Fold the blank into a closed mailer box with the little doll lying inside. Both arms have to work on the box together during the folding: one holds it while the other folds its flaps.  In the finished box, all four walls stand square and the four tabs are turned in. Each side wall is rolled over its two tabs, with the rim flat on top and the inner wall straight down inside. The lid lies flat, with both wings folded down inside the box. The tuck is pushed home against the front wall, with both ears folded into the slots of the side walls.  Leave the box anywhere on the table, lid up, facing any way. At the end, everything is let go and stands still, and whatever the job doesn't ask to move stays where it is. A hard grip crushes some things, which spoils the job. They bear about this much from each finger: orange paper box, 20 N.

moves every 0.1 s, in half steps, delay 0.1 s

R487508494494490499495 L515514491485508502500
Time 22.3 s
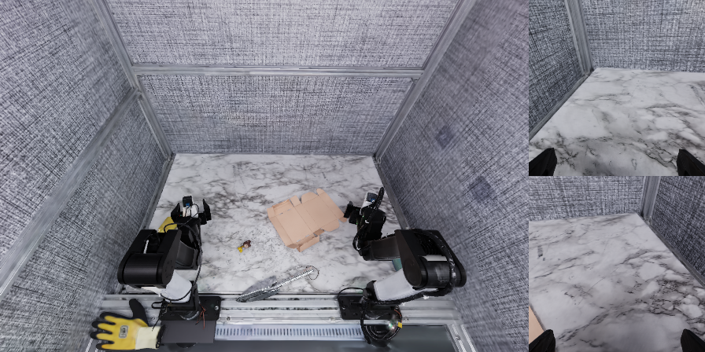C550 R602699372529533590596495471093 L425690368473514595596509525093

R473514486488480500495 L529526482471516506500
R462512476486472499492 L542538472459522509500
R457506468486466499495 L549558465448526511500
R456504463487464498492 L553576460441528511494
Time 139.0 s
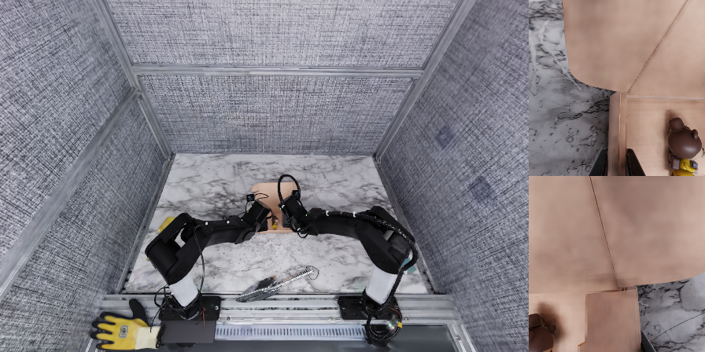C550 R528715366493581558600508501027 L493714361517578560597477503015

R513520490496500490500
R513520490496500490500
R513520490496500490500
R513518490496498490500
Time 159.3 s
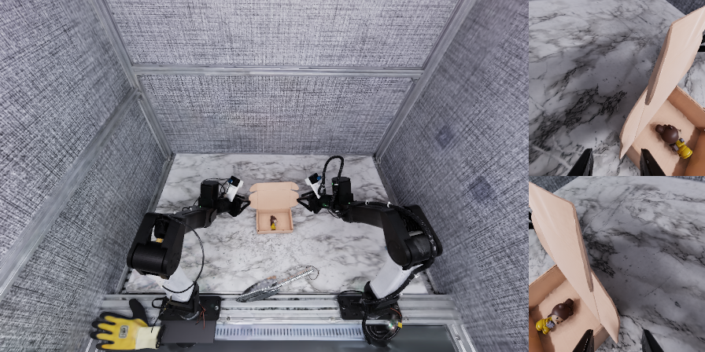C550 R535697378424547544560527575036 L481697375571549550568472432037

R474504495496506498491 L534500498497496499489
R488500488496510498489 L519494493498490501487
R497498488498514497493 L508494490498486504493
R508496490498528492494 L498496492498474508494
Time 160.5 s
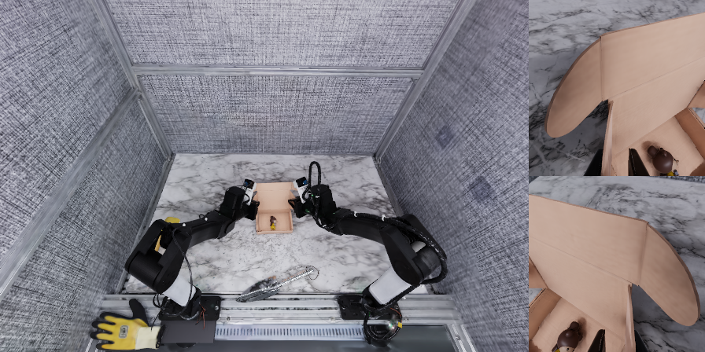C550 R526696374447555565583518553019 L491697372545558568588482456019

R515502498497560480500 L489492502500440519500
R512490504502546487500 L494488506501454513500
R512492504502532492500 L491496505501468509500
R514504501500522493500 L488502500500480507500
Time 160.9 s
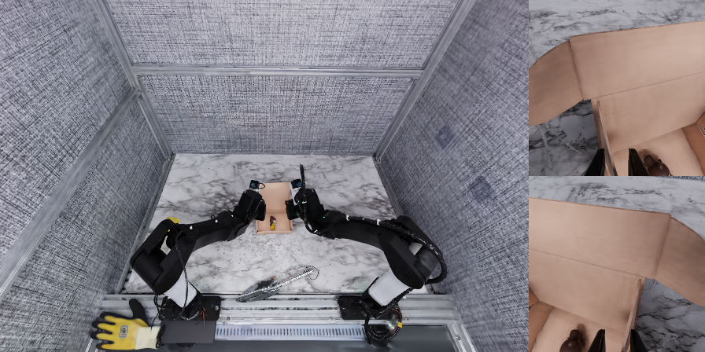C550 R523695373464558573592512536019 L494696372527560575596489474019

R509510499499514494500 L493502497499488506500
R501506497500510496500 L505498497500494504500
R496502498501508497500 L511496495
R501500497501508497500 L507498496
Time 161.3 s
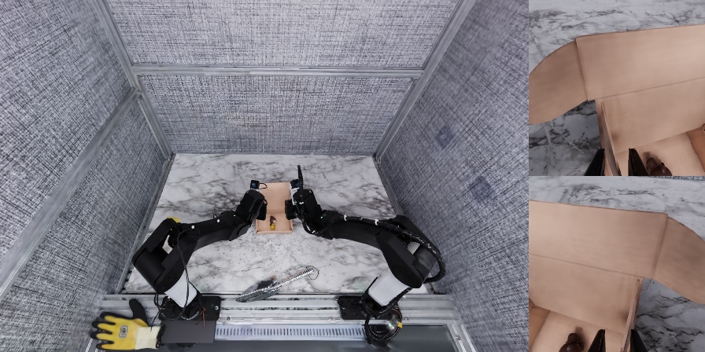C550 R523695373467558574594510533019 L494696372524561576597490477019

R503500498499508498500 L502498496499494503500
R506500499499508498500 L498498497499494503500
R506502499499508498500 L496498498501494502500
R506502499501506497500 L496500498501494502500
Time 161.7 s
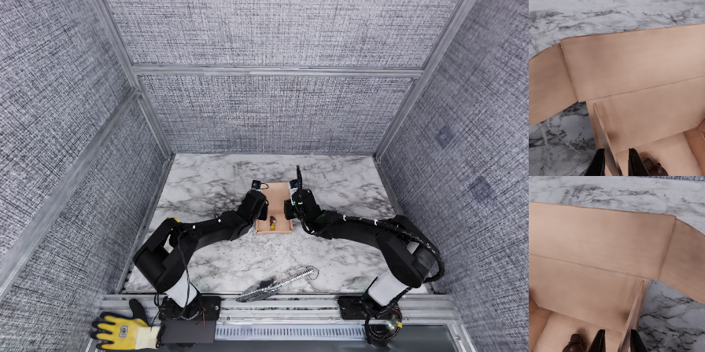C550 R522695373467558574594511533019 L495696372524561576597491477019

R506502499501506497500 L496500498501494502500
R506502499501506497500 L498500497501494502500
R506502499 L496500498
R504502500 L496500498
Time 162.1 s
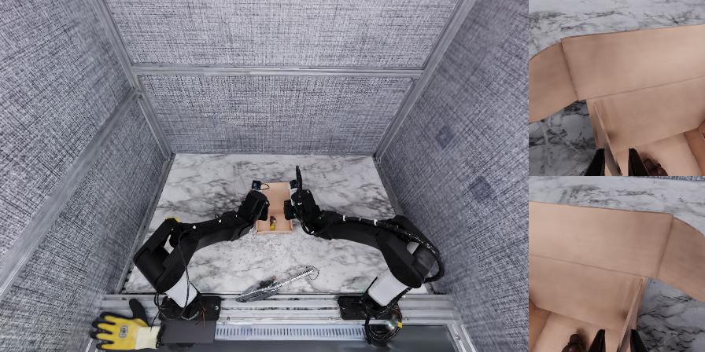C550 R523695373469558575595510531019 L495696371523560577597491478019

hold
hold
hold
hold
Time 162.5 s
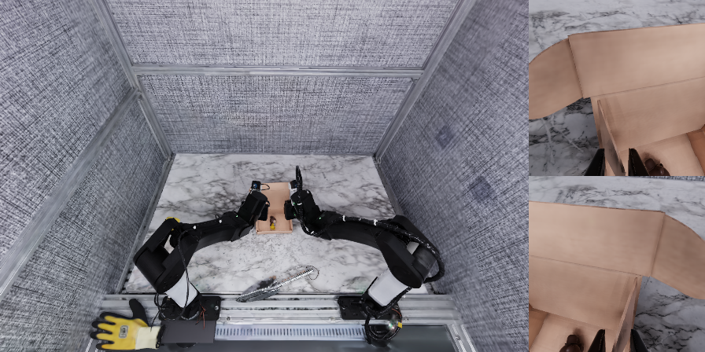C550 R523695373471558576595509530019 L494696371521560577598492480019

hold
R511486479500496500500 L495488473
R521472461500492500500 L490478445504500502500
R525468457501492502500 L487474440
R526470470507482507494 L495484430517500501490
R525482487511470510494 L501502429527500502490
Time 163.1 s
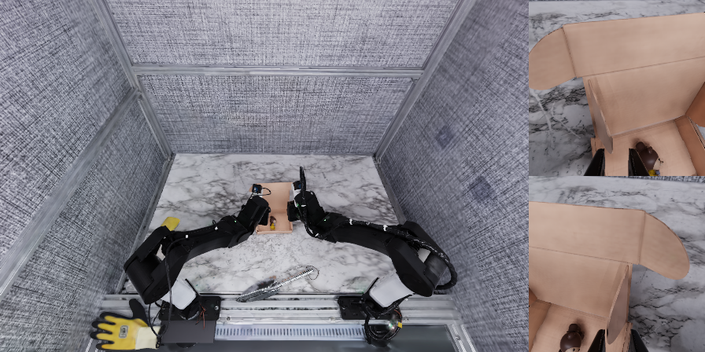C550 R526692369469558576595510531017 L495692365523558578597492478017

R523498495511468510500 L506514430528500504494
R523492507516460514500 L514504442535496495500
R513476510523450521500 L518484456540490485500
R508466509526446524494 L522500456534490483500
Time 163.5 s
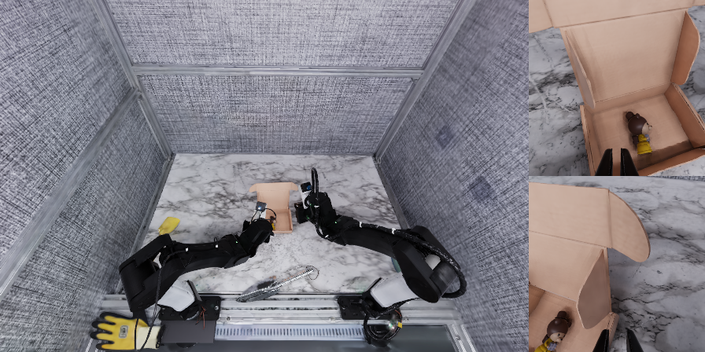C550 R532695369460556572590513541013 L498696351524551583596500473007

R503464505530448522494 L525522457524492485500
R489464497529448520500 L522536463515492491500
R483476492526446515500 L529544478509496492500
R487488490521446511500 L539546490507500493500
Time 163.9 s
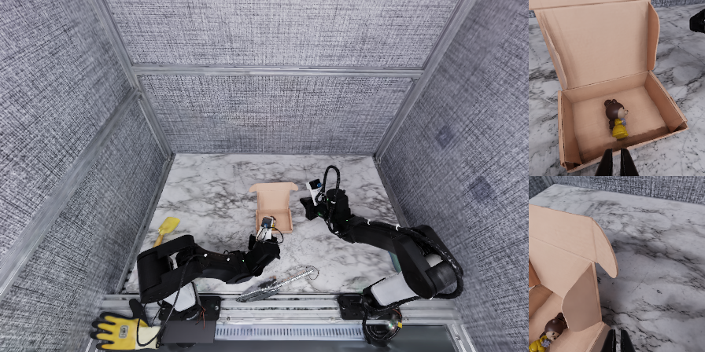C550 R536691373442545568580516557004 L504701343526541587596500472007

R492494486519450507500 L538544500506502494500
R495498496517448504500 L532538506503502498500
R497498507515446502500 L527530514502500499500
R498492523517444501500 L517516513
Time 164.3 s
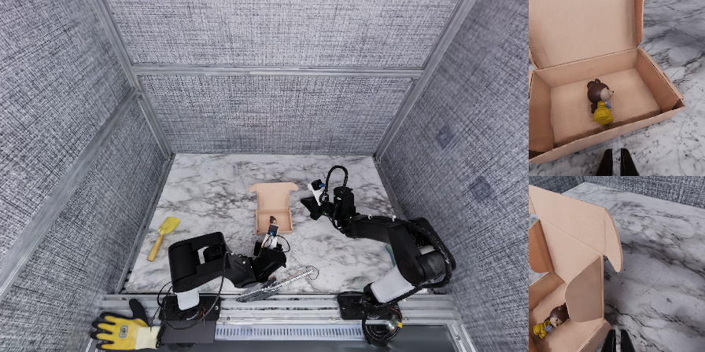C550 R537693374429541557567515572004 L509711342526542587595503470007

R495492522517442501500 L507510507
R492496514514438501500 L500500504
R493504507512438500500 L498498504
R495506503510438501500 L498500504
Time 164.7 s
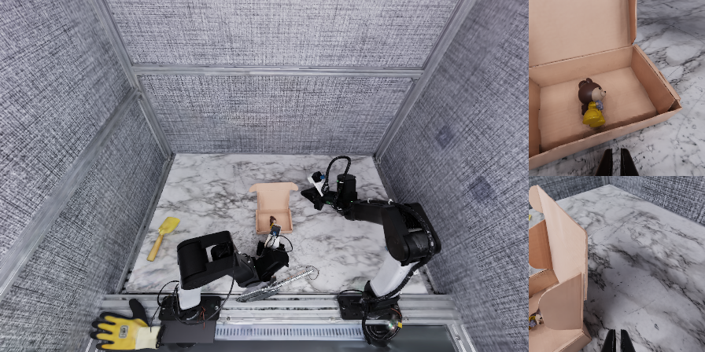C550 R538692383418537543549508587004 L511713343526542587595503470007

R497508499506438501500 L498500504
R479502508508448505500 L498502504
R463496516509460511500 L497504502
R460496508506472513500 L496504500
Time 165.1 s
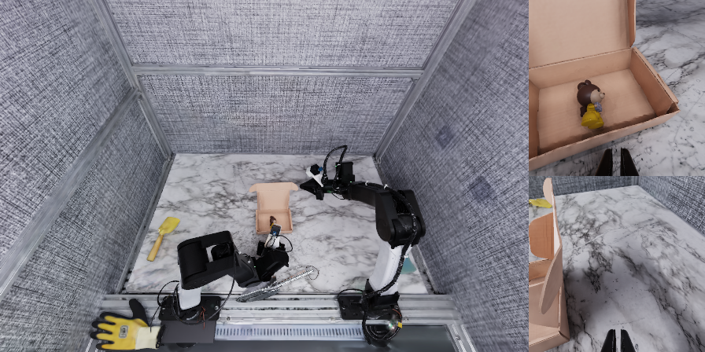C550 R537692391411537526528500596004 L511713343527541587595501470007

R447502497501474513500 L496502500
R442504489499476514500 L496502500
R441506487498476513500 L496502500
R449506486498480513500 L496502500
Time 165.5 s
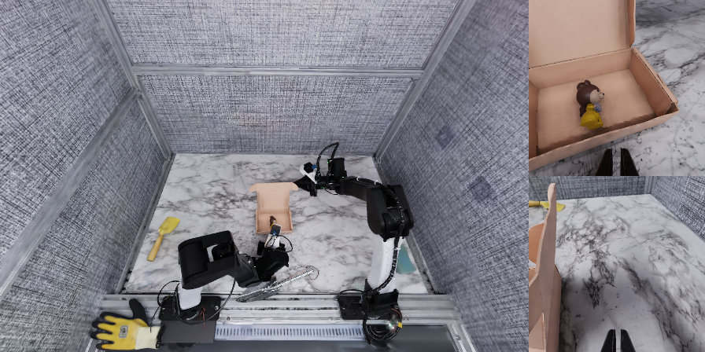C550 R529693393408534518519498598004 L511713343527541587595501470007

R459500490497482511500 L496502500
R473496491497486511500 L496502500
R479496492497488511500 L496502500
R481500488496488509500 L496502500
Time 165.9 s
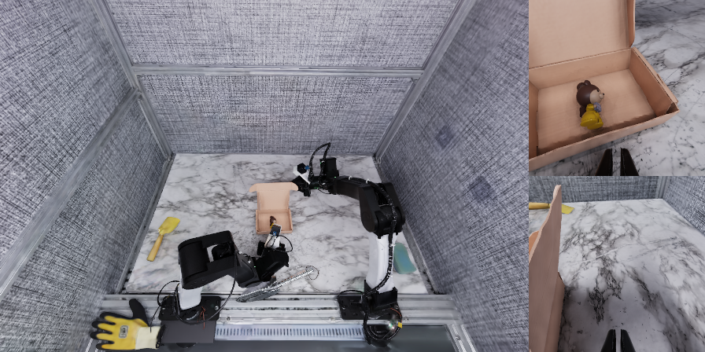C550 R523694393406532513513498599004 L511713343527541587595502470007

R481504488495488508500 L496502500
R479506489497488507500 L496502500
R480506487497488507500
R482506485495488508500
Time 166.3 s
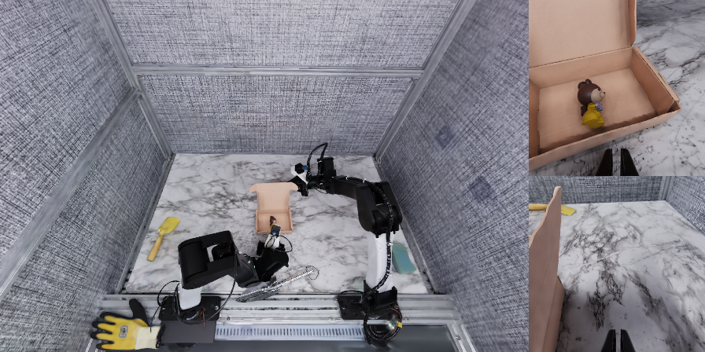C550 R520694394406531511511498599004 L511713343526541587595502470007

R487504487495490508500
R493502488497492507500
R495498489497492507500
R497498488497492507500
